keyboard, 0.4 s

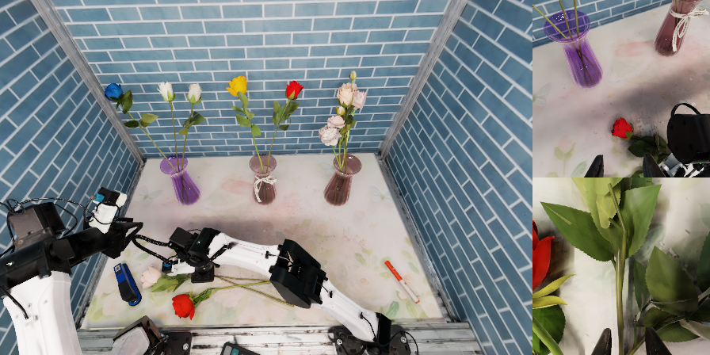R -231 813 252, -29 96 -3, -14 -1 99, 24. L -353 546 293, 33 62 71, 91 0 -42, 29. Camera 846, -1 78 63, 100 2 0

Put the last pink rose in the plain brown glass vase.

R> x1 L> x1
